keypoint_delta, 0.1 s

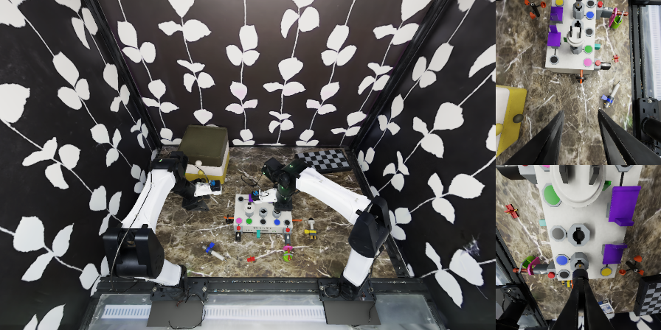R 133 731 385, -4 100 5, 6 -5 100, 6. L -148 691 378, 50 86 2, 4 0 -100, 50. Camera 886, 1 77 63, 100 -1 0

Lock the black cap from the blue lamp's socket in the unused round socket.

R498511504503499500503500489 L500500500500500496500500505
